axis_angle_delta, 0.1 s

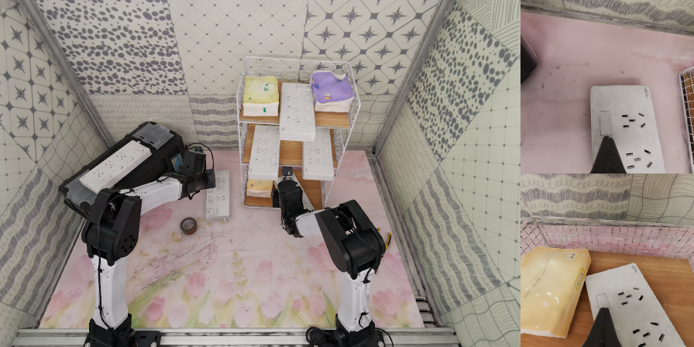R 486 -158 75, 90 3 -43, 4 -100 1, 0. L 532 128 70, 68 -13 -72, -1 -99 17, 0. Camera -119 -64 890, 63 -1 -77, 0 -100 0

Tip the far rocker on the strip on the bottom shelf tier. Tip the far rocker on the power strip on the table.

right position: 1.6 0.1 -0.8; rotation: -0.21 0.97 0.15 0.5
left position: 1.4 -0.7 -0.9; rotation: 0.59 0.81 0.04 0.3
